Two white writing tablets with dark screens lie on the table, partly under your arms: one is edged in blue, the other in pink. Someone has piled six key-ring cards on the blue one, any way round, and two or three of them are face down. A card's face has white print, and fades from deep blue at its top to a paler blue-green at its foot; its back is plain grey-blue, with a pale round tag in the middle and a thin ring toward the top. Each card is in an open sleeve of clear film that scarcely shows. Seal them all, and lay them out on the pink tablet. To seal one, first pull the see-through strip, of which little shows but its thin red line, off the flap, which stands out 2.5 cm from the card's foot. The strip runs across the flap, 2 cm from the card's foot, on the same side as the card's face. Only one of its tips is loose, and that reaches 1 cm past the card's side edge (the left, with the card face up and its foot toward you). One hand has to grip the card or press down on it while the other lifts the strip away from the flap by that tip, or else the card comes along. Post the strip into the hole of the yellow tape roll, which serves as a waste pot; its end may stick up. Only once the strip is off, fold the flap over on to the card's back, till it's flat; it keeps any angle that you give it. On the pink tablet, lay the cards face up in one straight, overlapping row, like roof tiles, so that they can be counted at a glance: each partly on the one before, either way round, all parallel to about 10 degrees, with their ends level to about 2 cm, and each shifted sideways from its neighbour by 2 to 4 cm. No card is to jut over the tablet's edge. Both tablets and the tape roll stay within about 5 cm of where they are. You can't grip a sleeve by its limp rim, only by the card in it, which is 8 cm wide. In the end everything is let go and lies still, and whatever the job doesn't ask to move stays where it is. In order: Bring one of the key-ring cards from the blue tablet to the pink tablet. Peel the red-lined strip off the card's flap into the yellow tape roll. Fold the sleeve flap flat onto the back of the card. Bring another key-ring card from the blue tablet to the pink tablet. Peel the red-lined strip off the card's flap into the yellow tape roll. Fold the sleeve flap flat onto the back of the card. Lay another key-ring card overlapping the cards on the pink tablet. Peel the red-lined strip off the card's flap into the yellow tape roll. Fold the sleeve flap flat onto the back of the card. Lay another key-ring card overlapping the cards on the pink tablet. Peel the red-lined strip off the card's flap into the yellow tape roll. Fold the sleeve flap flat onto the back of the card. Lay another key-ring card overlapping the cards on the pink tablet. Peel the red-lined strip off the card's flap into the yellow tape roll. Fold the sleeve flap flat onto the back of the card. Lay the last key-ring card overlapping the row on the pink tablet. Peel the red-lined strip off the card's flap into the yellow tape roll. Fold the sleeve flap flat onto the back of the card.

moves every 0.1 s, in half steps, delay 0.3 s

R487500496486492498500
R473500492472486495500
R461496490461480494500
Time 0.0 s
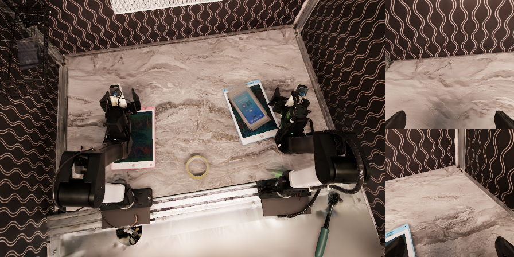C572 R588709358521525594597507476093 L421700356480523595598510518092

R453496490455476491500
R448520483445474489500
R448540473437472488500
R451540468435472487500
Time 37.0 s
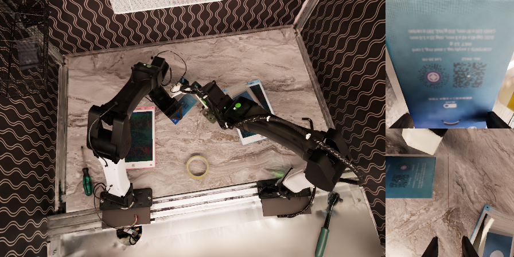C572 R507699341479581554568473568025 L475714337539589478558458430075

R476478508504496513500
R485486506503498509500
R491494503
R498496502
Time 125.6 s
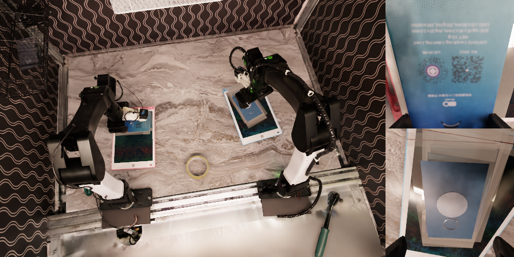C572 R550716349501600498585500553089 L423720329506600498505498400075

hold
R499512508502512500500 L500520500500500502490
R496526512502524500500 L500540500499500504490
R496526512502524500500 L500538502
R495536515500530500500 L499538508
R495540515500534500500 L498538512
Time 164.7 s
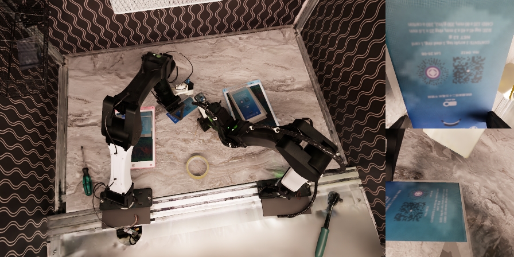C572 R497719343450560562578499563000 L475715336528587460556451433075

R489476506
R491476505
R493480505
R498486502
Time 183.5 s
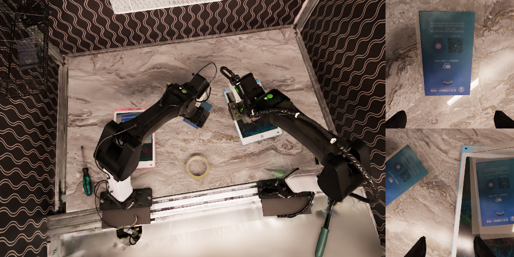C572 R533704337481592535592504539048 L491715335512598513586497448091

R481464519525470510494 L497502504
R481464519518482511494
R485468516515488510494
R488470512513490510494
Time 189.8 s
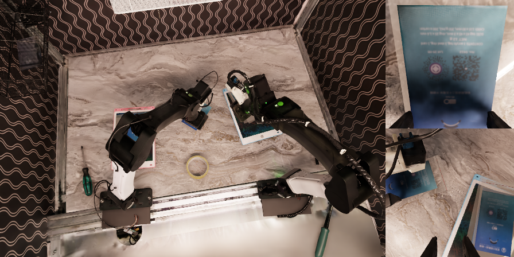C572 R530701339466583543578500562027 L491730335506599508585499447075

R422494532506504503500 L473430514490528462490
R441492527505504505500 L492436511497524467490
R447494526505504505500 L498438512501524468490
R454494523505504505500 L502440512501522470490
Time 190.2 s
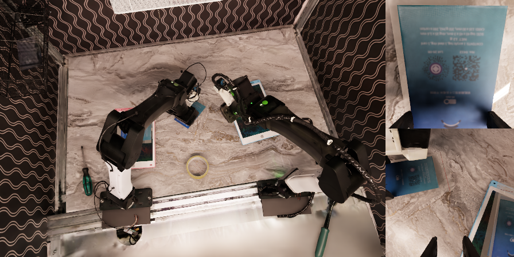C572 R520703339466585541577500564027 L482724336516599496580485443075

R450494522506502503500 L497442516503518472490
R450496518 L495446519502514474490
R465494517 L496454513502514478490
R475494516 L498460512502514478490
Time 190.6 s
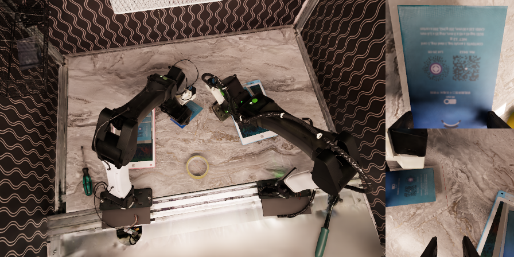C572 R514704341466585542578500563027 L479721335525596486572472437075

R481494515 L496464513499512480490
R481494515 L494468513499512480490
R481494515 L493468515499510482490
R481494515 L496468512501510482490
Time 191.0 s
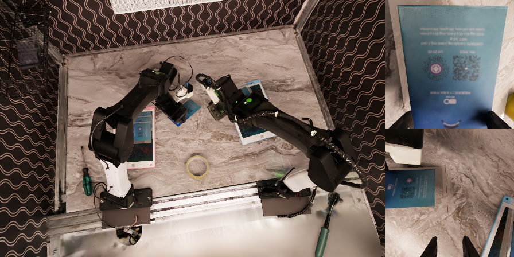C572 R511704341467584542578499563027 L476718335531593481565465433075

R484494512 L504468513502506486490
R491496505 L508470513506504489490
R496498501 L510472514508502491490
L510472516508500491490
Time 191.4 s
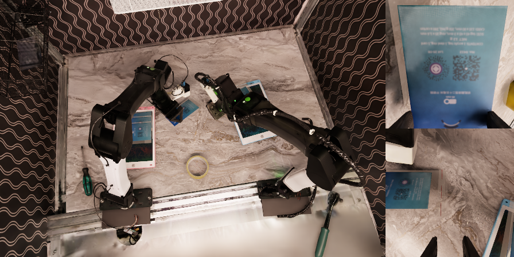C572 R509703343466584543578499563027 L474718335535591476560459432075

L510472516508498491490
L508474515507498493490
L504482511505498495490
L501486506
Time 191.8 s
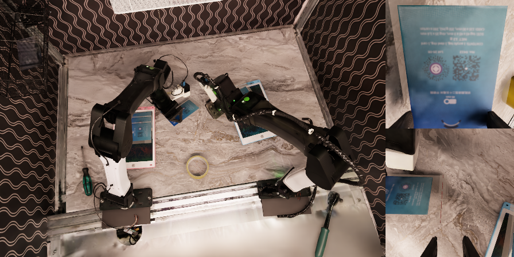C572 R509703343466583544578499563027 L474717335536590475558457431075

L499490504
L500490502
L500492502
L500492502
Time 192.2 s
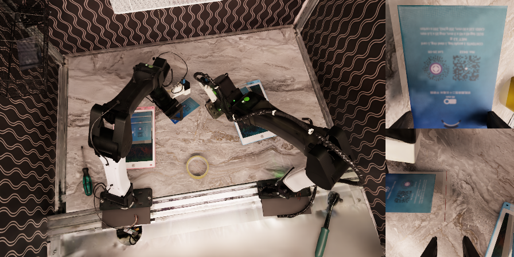C572 R509703343466583544578499563027 L475716336539589476558457431075

L500492502
L500494502
hold
hold
hold
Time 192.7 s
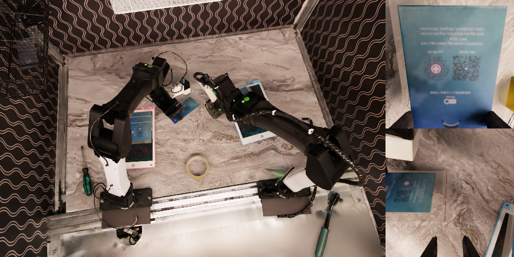C572 R509703343466583544578499563027 L475715337539589477558457431075

hold
R491512505
R486520510500502498500
R482526513
R484522514
R486512514
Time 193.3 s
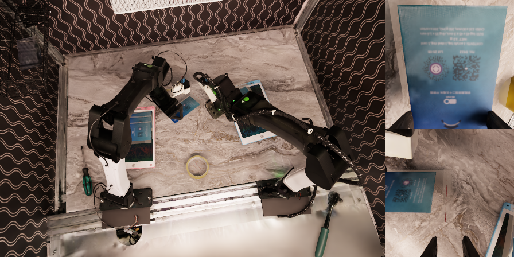C572 R508704343466583543578499563027 L475714337539589478558457430075

R488508514
R490506513
R492510513
R492512513
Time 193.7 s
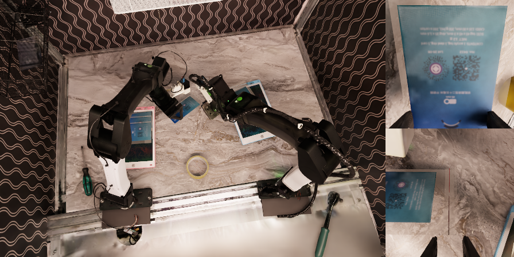C572 R506708344467584543578498563027 L475714337539589478558457430075

R494508511
R497504508
R499498506
R499496506
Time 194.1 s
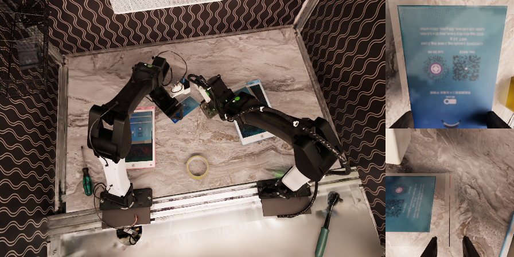C572 R505710346467584543578498562027 L475714337539589478558457430075

R499498504
hold
hold
hold
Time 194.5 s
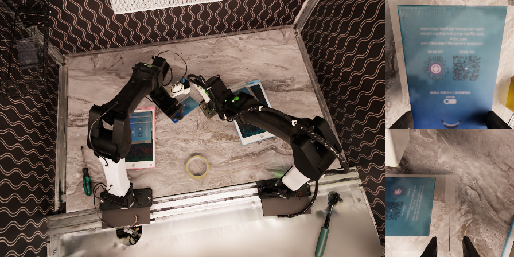C572 R504711346467584544578499562027 L475714337539589478558457430075

hold
hold
R502500500502500498495
R502500500502500498495
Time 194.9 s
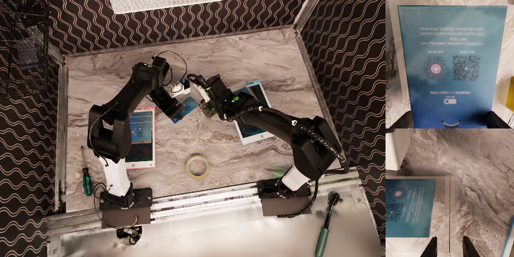C572 R504710347467583544578499562027 L475714337539589478558457430075

R502502500500500498490
R502502498500500498490
R501502496500500500491
R501502496500500500493
R502502498500500500495
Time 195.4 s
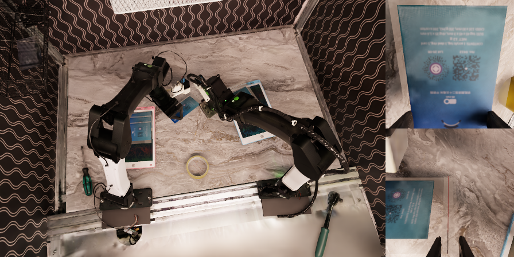C572 R504710347467583545579498562017 L475714337539589478558457430075

R504502499
R504502499
R502502498
R504502499
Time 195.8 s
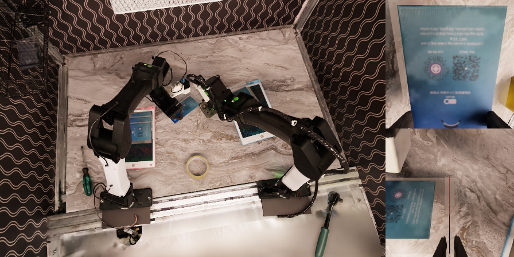C572 R504710347467583545578498562010 L475714337539589478558457430075

hold
hold
hold
hold
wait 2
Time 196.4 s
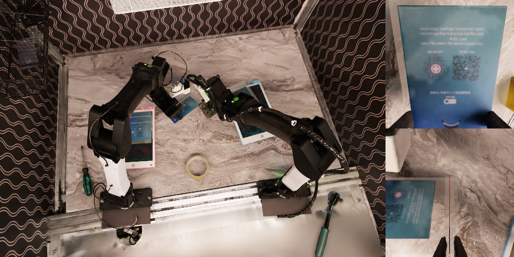C572 R504710347466583545578498562010 L475714337539589478558458430075

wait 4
R502490512501502506500
R501480529502504514500
R502474539500510526500
R504468551498516536500
R509464554496520540500 L499500496
R513462555492522537500 L497500491
R522462550491522531500 L494502489
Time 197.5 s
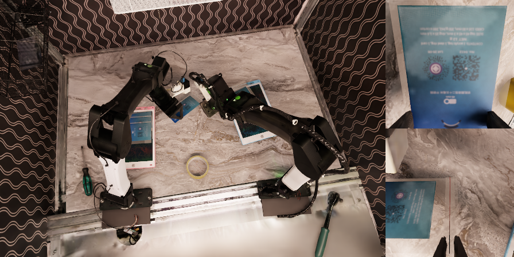C572 R504710348462582543579504561010 L475714338540589479558458430075

R526460551492520527500 L492504487497504506490
R531428531502512512500 L490506486497504506490
R538396514514506498500 L488506486497504506490
R531396485520502489500 L488506486495504507490
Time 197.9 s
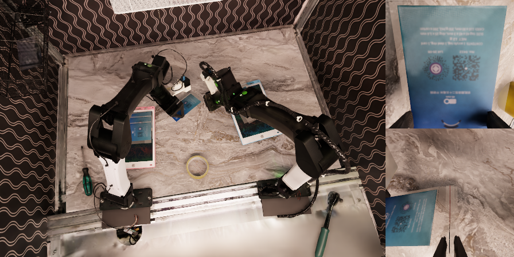C572 R504708351452579539581523554010 L476714339542589480558457431075

R520404465522500487500 L484508489497502508490
R506444440512496486500 L499502504
R491484419503492484500 L510500516507496495490
R486504411496492485500 L513496520507496493490
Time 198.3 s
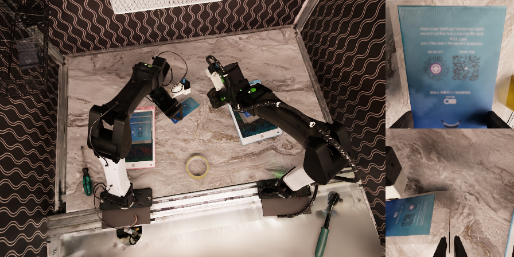C572 R509698349453578542583523551010 L474714335538589476557457430075

R490508409496496485500 L515496521507496493490
R493500442497500491500 L513496518507496493490
R493496442499502494500 L512496514505496495490
R492496438499502494500 L511494508503496494490
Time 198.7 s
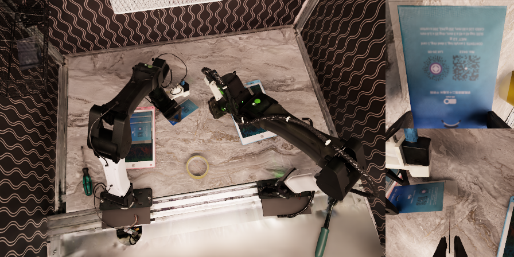C572 R508693337457579542582515556010 L473715335536590475557457430075

R487496419497500491500 L508494503
R488494439499500494500 L504494501
R493496442499502494500 L502496498
R494498438499502492500
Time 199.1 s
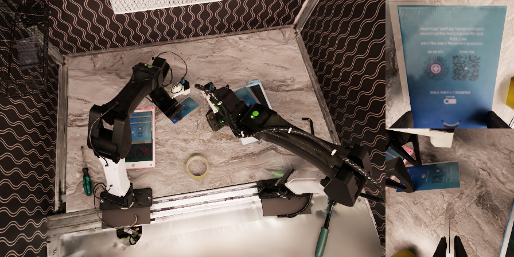C572 R506693326460582541581511558010 L474715337538590478558458430075

R489498419497500491500
R492496440497500493500
R495496442499504494500
R494494438499504494500
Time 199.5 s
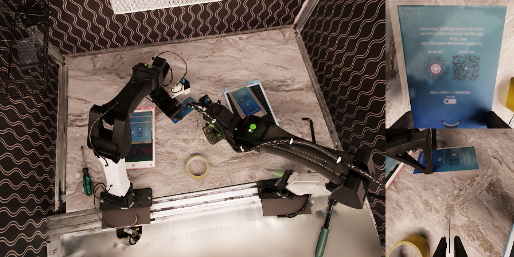C572 R504693314462584539580508560010 L475715337539589478558457430075

R487490421499502492500
R489486443
R488484447501506496500
R487486443501506496500
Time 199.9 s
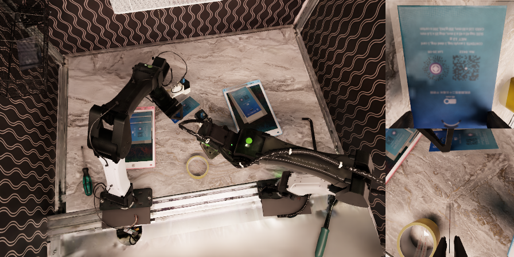C572 R503694302466586537578504562010 L475715337539589478558457430075

R482488424501502494500
R483492444499502494500
R485516455499506492500
R485536457499506492500
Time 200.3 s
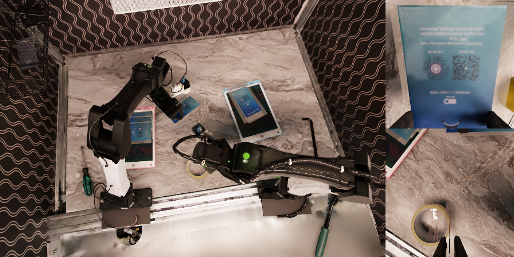C572 R502692291468587536577502564010 L475714337539589478558458430075

R484538459501504494500
R486550475
R488556500502506498500
R484558510502506500500
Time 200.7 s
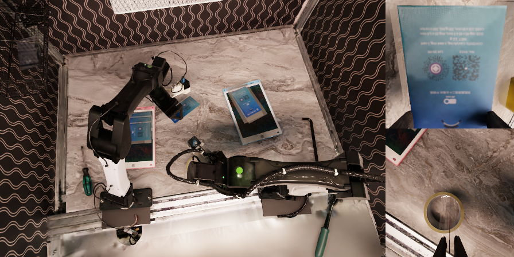C572 R500695282471589535576500565010 L475714337539589478558458430075

R478544509
R474534508
R474528510501502504500
R478528511
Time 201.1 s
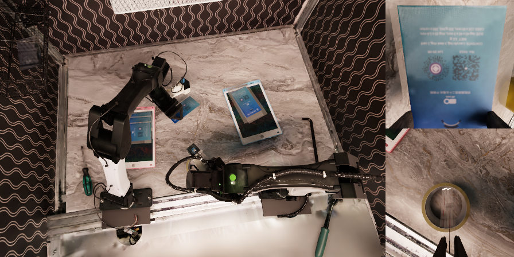C572 R501703280474590535576497564010 L475714337539589478558457430075

R482528511
R484526510
R484526510
R484526510
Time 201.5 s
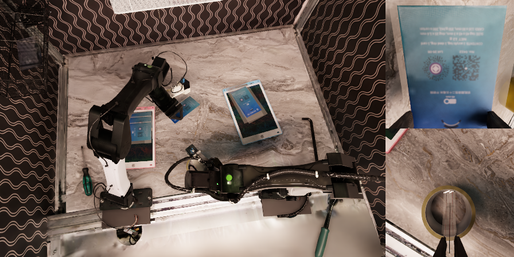C572 R499707281472589535577499564010 L475714337539589478558457430075

R486524510
R487518508
R489514506
R489510504
